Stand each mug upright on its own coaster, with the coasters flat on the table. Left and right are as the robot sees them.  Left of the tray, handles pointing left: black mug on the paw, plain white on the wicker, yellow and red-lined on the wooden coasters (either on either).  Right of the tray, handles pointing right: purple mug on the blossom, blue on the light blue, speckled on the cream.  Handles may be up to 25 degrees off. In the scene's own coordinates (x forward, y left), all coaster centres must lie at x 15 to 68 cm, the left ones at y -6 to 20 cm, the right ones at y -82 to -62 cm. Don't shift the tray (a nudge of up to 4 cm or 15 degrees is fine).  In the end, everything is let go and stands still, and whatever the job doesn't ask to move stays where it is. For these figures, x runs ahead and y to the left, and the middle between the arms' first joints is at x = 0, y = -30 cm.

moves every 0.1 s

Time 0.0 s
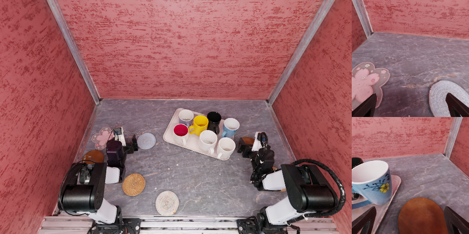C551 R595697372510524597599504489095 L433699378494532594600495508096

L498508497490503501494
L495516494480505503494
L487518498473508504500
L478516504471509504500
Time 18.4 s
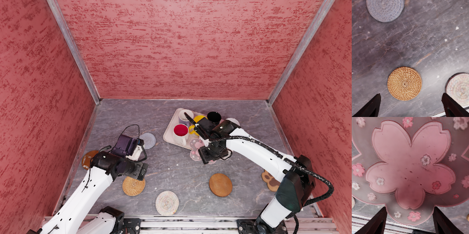C551 R541687343502599512595494531065 L456688330513593534593500465085

R571476542503531504490
R569480542504535506490
R569481541506538506490
R569481542507542506490
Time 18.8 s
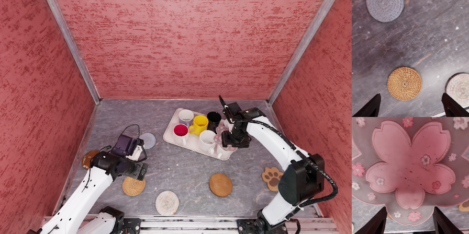C551 R567685356504599511600497491065 L456688330513593534593500465085

R570485543509541505490
R570490544509540503490
R567496544510530502490
R564500548511521501490
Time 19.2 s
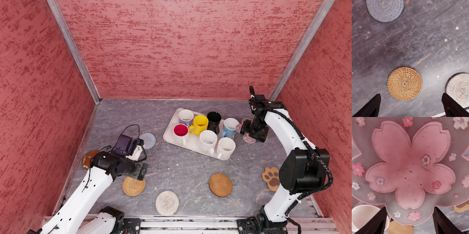C551 R591687368507599512587500452065 L456688330513593534594500465085

R555511548510504500490
R547519549508491499490
R534530545506477498490
R527535543505469498490
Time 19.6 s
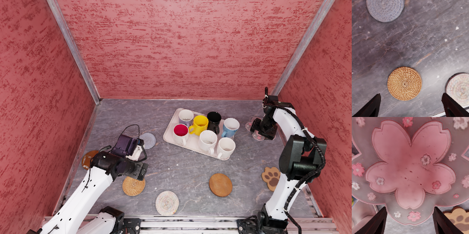C551 R608699378506599512588500453065 L456688330513593534594499465085

R518531536505469498490
R513526531504473498490
R507515523504481499490
R505508517504488499490
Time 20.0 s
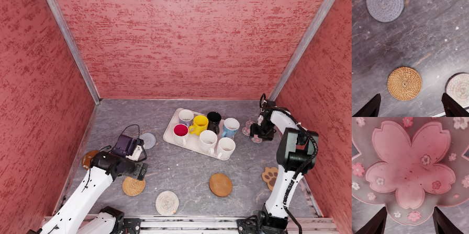C551 R611713383503599510597499474065 L456688330513593534594499465085

R503497514505493499490
R503491512506496499490
R502490510505497499490
R502490508504498500490
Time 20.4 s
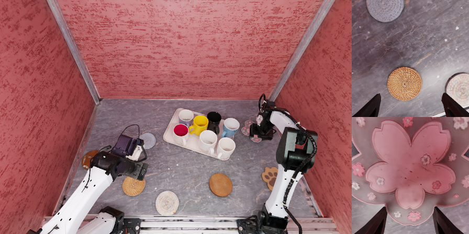C551 R611714385503599512597499478065 L456688330513593534594499465085

R502490507503498500490
R502490506503499500490
R501490506503499500490
R501491506
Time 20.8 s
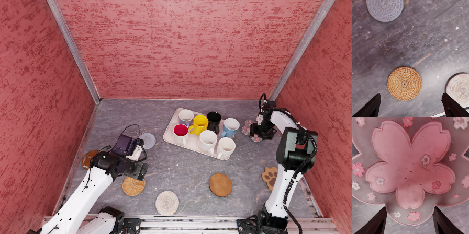C551 R612713385503599513598500479065 L456688330513593534594499465085

R500492505
R500494503
R500497500
R500498499
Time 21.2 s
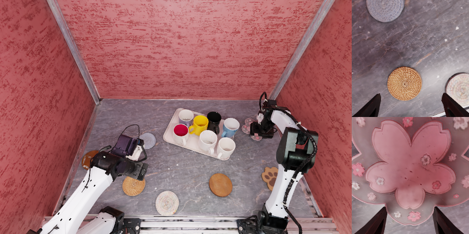C551 R612712387503599515598500479065 L456688330513593534594499465085

R500498499
hold
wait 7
R500506503502500499490
R500513505503500499490
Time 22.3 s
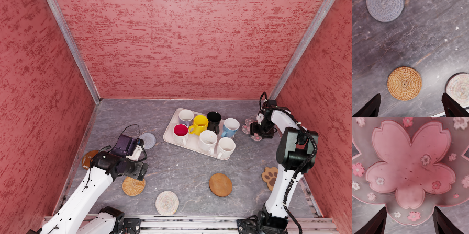C551 R612712386503599514598500479065 L456688330513593534594499465085

R500519504 L500500499
R499525500 L500501498499500501500
R498525496498500500490 L509495498497506500490
R498525495 L519489498496512500490
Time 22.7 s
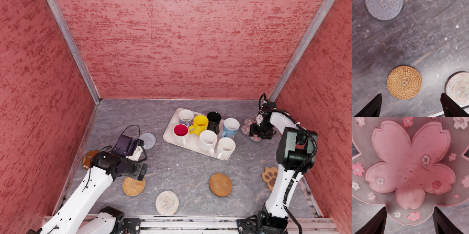C551 R612715388504598518598500479065 L457688329513594532593499463079

R497522495 L542488500494524498493
R497521494496500500490 L561488503494535497500
R497517494496500500522 L577496501493544497500
R498515495497501500522 L585501499493550497500
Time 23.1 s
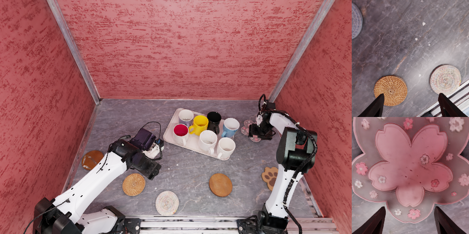C551 R612716387504598518598500479077 L475687328521596516575494434076

R498515494496501501516 L589501497495551495500
R498515492495501501500 L591499497497551493500
R497505486494501501500 L592498496500547492500
R495494481493501501500 L593499495501544491500
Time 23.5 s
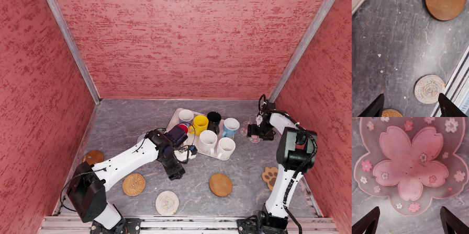C551 R612717386503599516598500479085 L503690327527596498535488407076

R493483471492504500500 L592503494503538492500
R491471465492507499500 L591506494504533492500
R485467452491511498500 L591508494505525492500
R479473439487514497500 L590509494505519491500
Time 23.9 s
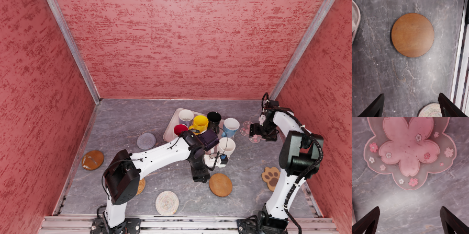C551 R610706378504599513596500473085 L532693325530595492503491400076

R474487434485513497500 L589510493506512490500
R475496438485512496500 L588510492506508490500
R482502452488508497489 L579510493506504490500
R488504465491506497489 L570510495505501491500
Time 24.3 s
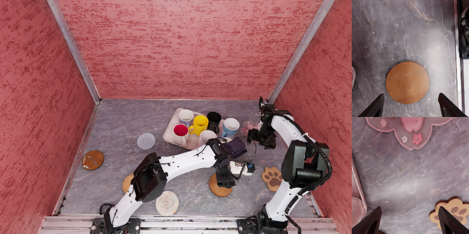C551 R602701364505600504594497466078 L559697320538592493491496400076

R494506477494504497494 L548510498504500494500
R498508483494503497500 L534510500503499495500
R499508487495502497500 L519507502502499497500
R500508489495501497500 L513503504502499497500
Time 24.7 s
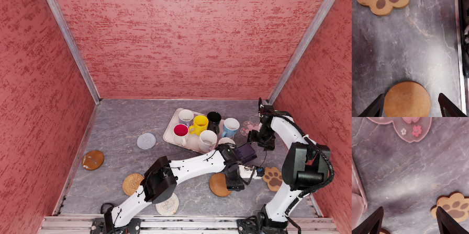C551 R601701362505600503593496465075 L567700319540592494491498400076

R500508489495501497500 L511500504502500497500
R500508490495501497500 L510499503502500497500
R500507491496501498500 L510499503501500497500
R500505494497501499500 L510499503501500497500
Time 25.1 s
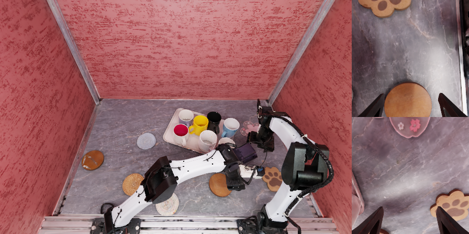C551 R600702360507600501593493464075 L567700319540591495492498400076

R501503496 L508500502
R500501498 L505502501
L502502500
hold
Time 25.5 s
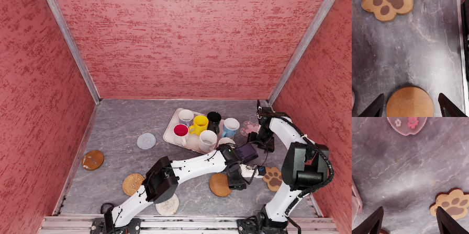C551 R601702360508600499593492464075 L569700320542591495492499400076

hold
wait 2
L508506501501500496500
L516514503502501492500
L515528502501501492500
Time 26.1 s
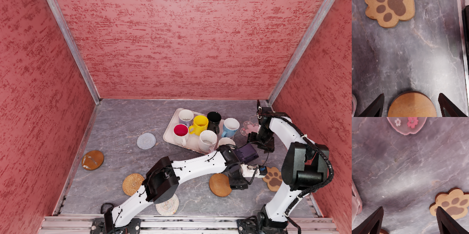C551 R601702359508600499593492464075 L572702321546589497491501400076

L509539499500501494500
L504538498499501496500
L503533497498501497500
L503524497498501497500
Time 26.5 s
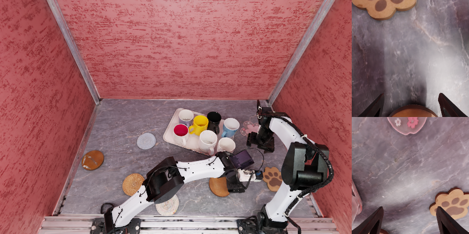C551 R601702359508600499593492464075 L573713321548588498491502400076

L500521497498501498500
L498520496
L496520496
L495520496
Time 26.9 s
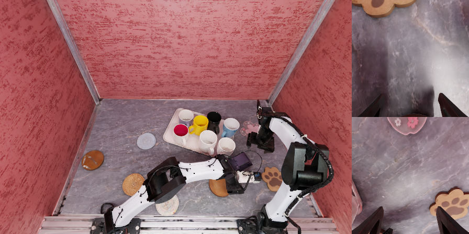C551 R601702359508600499593492464075 L573717321550587498491502400076

L493521496497501501500
L487517497497501501500
L482513497497501501500
L477506498497502501500
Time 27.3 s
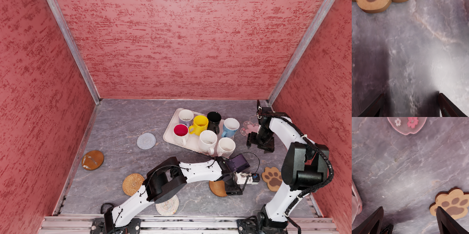C551 R601702359508600499593492464075 L573720320552586497491502400076

L469504498498502503500
L459503501498502504500
L453502506499501504500
L444502513500501504500
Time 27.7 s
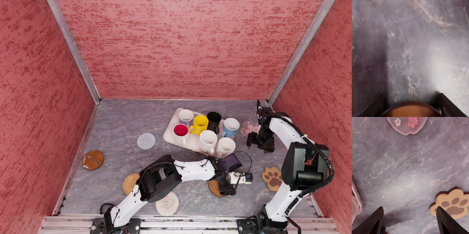C551 R601702359508600499593492464075 L565720321553585496491500400076

L437502519500501503500
L429502522500500504500
L426502524500500503500
L425503522500500503500
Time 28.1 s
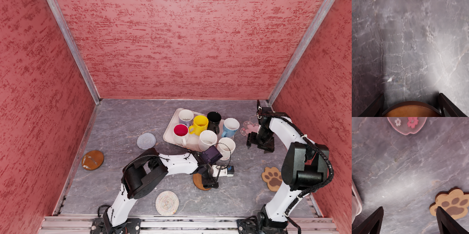C551 R601702359508600499593492464075 L548720328552586497494500400076

L426503519500501503500
L426503517500500503500
L427503516499500503500
L427504515499499503500
